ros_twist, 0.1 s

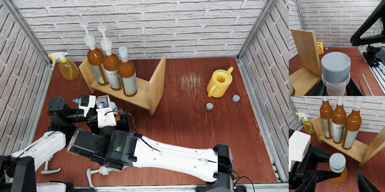R 236 106 308, 88 12 -45, 15 -99 2, 64. L 275 113 249, 8 -100 0, -100 -8 0, 29. Camera -49 -22 892, 52 2 -86, -2 -100 -3

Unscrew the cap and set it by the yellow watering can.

right_twist: {linear: {x: 0.095, y: 0.007, z: -0.041}, angular: {x: 0.00, y: 0.00, z: 0.00}}
right_gripper: {position: 0.064}
left_twist: {linear: {x: 0.000, y: 0.000, z: 0.000}, angular: {x: 0.00, y: 0.00, z: 0.00}}
left_gripper: {position: 0.000}
